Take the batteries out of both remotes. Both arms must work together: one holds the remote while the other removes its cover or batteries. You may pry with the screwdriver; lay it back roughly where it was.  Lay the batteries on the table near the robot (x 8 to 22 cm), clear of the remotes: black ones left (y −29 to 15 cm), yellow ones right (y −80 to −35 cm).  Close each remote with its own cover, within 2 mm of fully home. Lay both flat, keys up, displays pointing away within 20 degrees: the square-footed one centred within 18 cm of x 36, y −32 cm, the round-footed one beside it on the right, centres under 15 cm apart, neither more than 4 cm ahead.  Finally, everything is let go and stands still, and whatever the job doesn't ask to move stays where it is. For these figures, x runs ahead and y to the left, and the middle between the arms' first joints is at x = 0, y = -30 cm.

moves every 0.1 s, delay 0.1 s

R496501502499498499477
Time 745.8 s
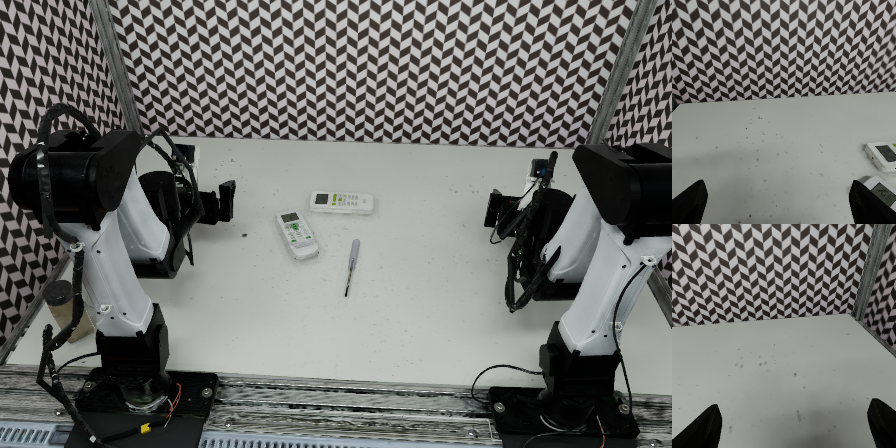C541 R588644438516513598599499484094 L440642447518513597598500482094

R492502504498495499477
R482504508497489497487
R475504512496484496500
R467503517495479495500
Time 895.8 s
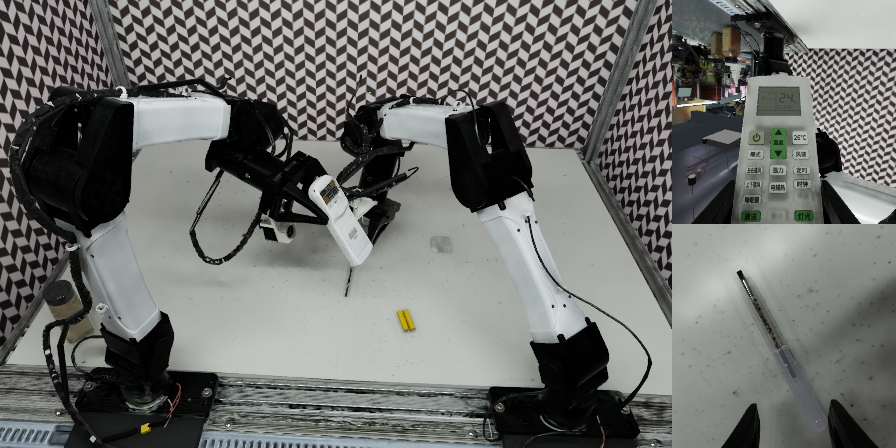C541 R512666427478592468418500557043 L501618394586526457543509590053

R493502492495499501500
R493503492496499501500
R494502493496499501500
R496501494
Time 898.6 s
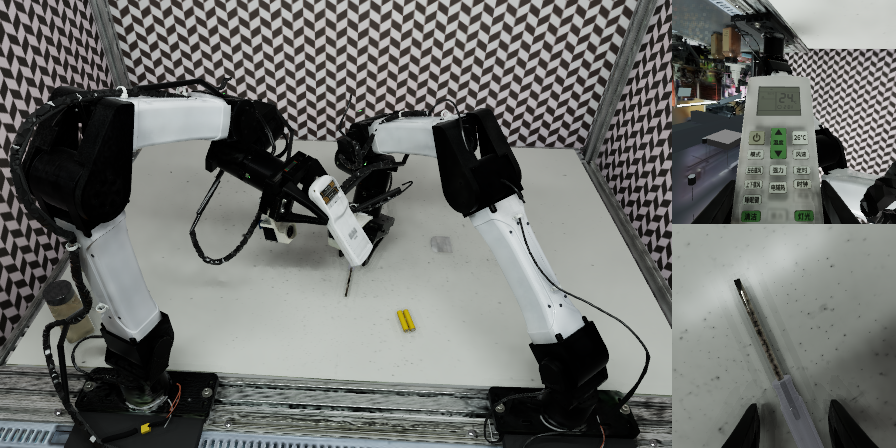C541 R509673423478590462415501552043 L501618394586526457543509590053

R501502501
hold
hold
hold
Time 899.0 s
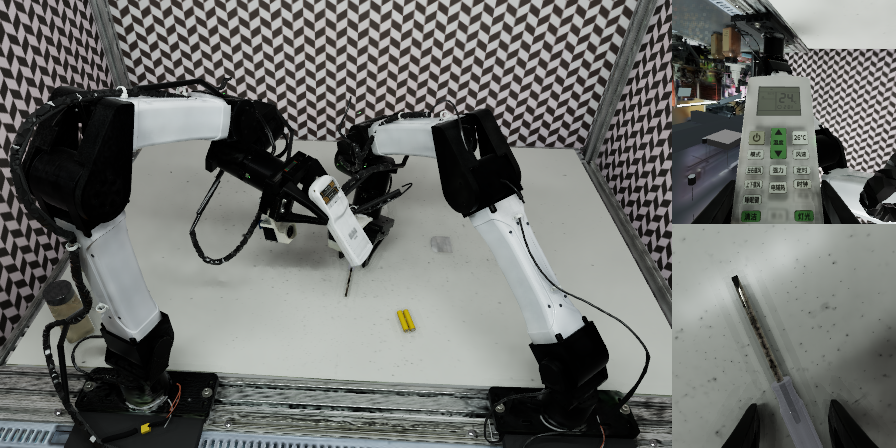C541 R509674423478590463415501552043 L501618394586526457543509590053

hold
R501499500501499499495
R501500500501499499495
R501499500500500499495
R502499500500500499495
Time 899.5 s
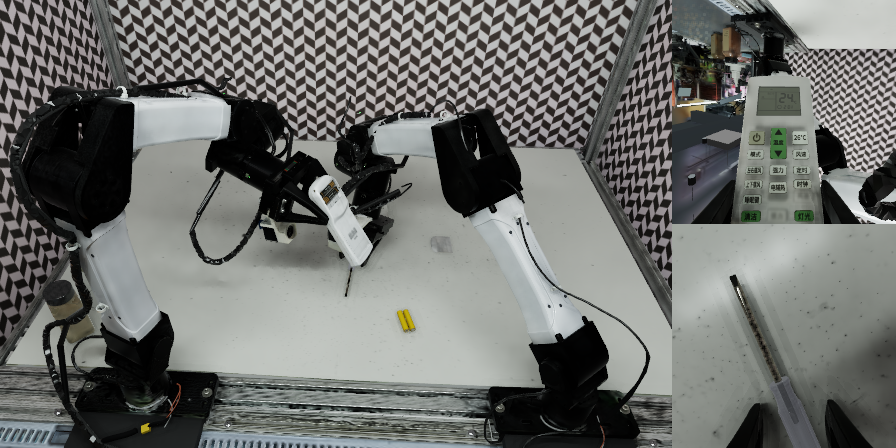C541 R509674423478590463414500551038 L501618394586526457543509590053

R502499499500500499495
R501499499500500499495
R501499499500500499495
R501499499500500499495
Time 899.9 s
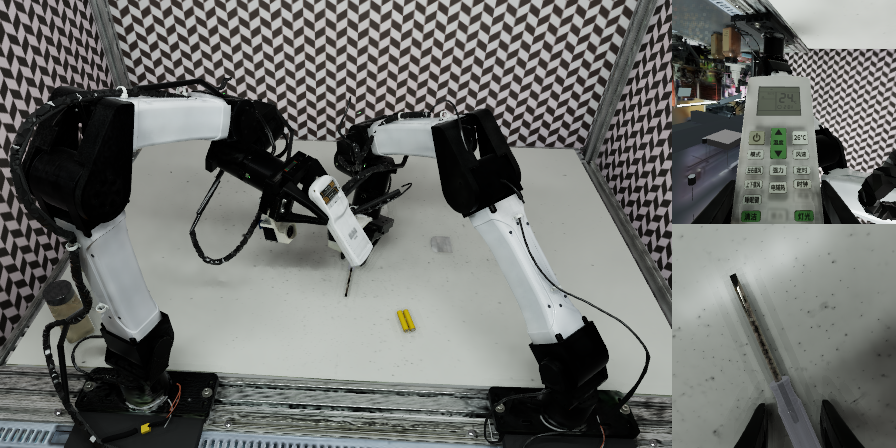C541 R509674423478590463414500551031 L501618394586526457543509590053

R501499499500500499495
R501499499500500499495
R501499499499500499495
R501499499499500500495
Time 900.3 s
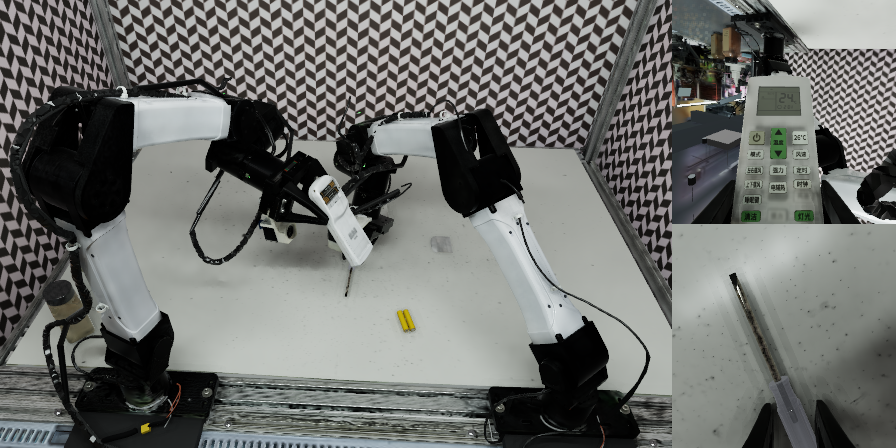C541 R509674423479591464414500551025 L501618394586526457543509590053

R501499499499500500495
R501499499499500500495
R500499499499500500495
R500499500499500500495
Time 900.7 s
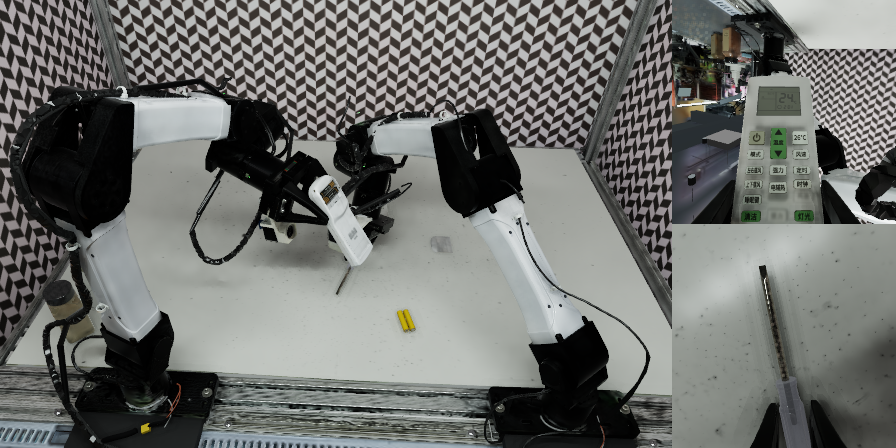C541 R510674423480591463414501551018 L501618394586526457543509590053

R499499501500501501495
R498500502500501501495
R498500502501501502495
R498500502501500502495
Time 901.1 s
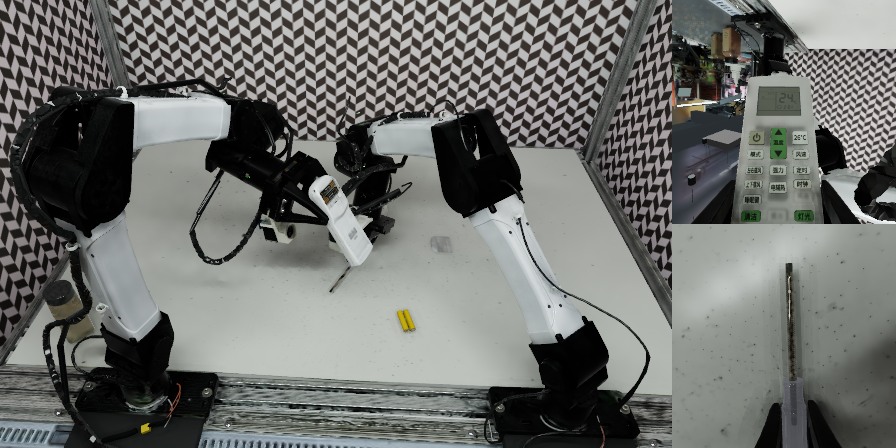C541 R510674423481591463414502551015 L501618394586526457543509590053

R498500502501501502508
R498500502
R498500502
R498500502
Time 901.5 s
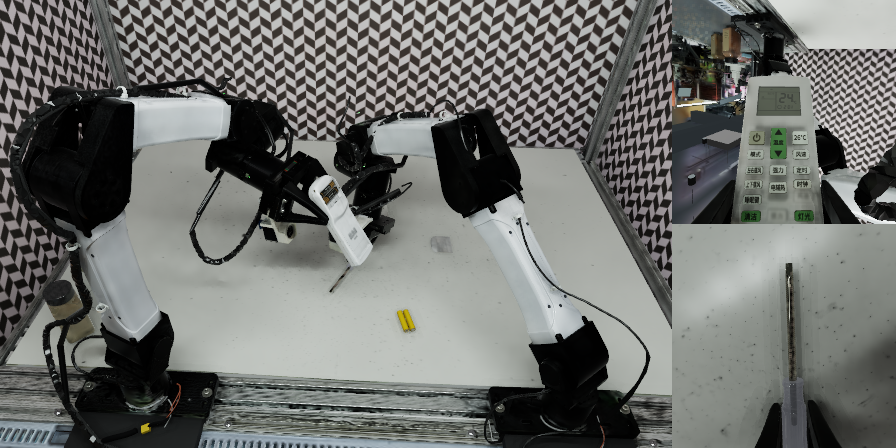C541 R510674423480591463414502551015 L501618394586526457543509590053

R497500501
R497500501
R498500502
R498500502
R498500502
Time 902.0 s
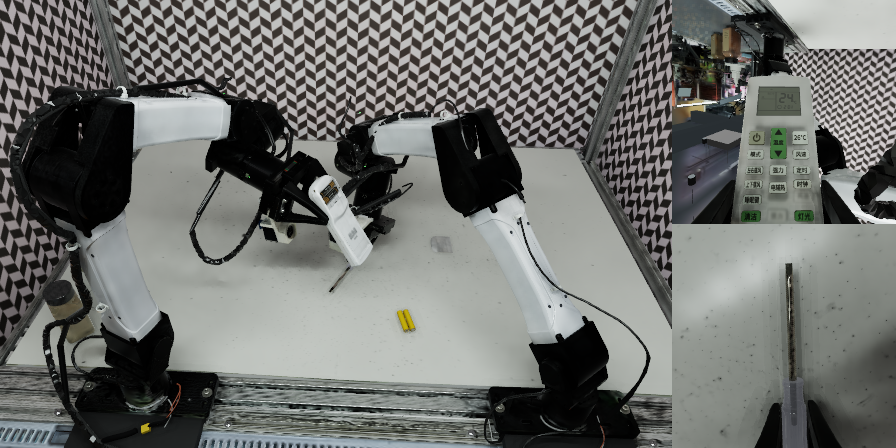C541 R510674423480590463414502551015 L501618394586526457543509590053

R498500501
hold
hold
hold
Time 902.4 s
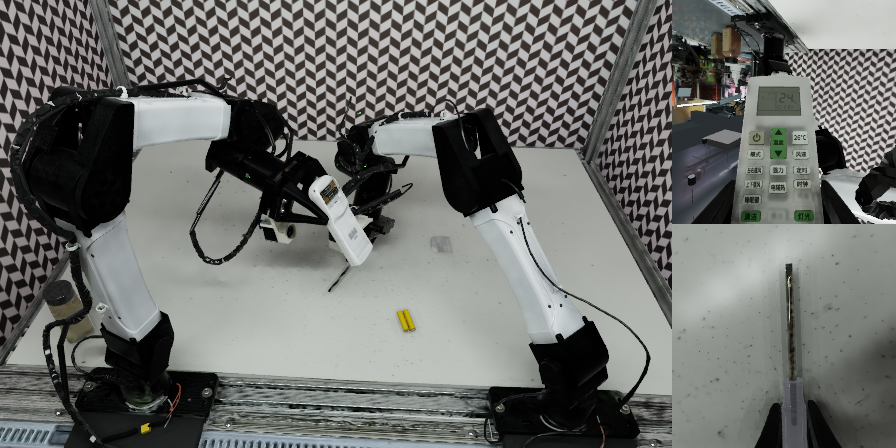C541 R510674423479590463414501552015 L501618394586526457543509590053

hold
R500500501500499499490
hold
hold
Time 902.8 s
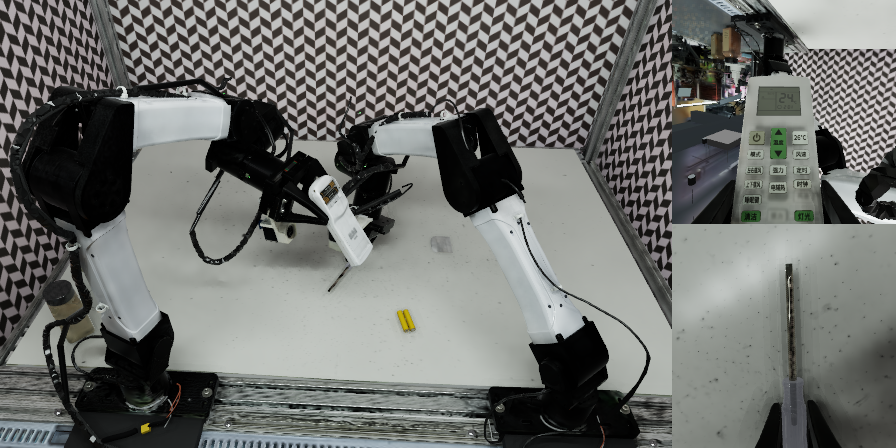C541 R509674423478590463414501552014 L501618394586526457543509590053

hold
hold
hold
R503500497
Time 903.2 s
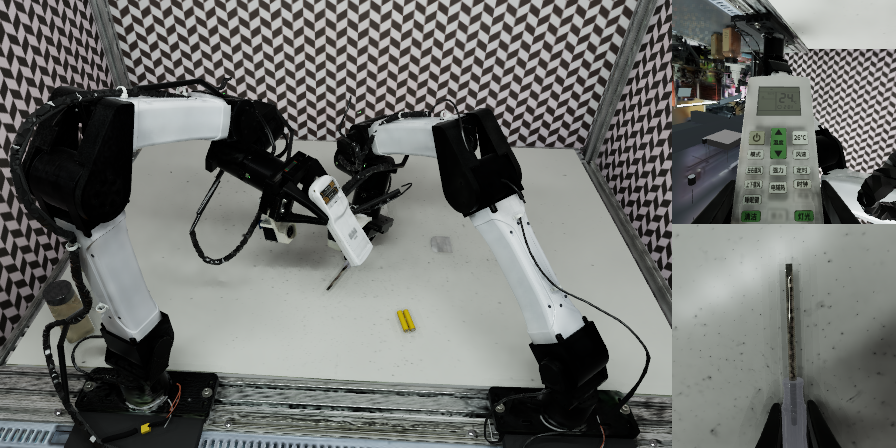C541 R509674424477591464414499552014 L501618394586526457543509590053

R504500496
R504500495
R503500495
R502500496
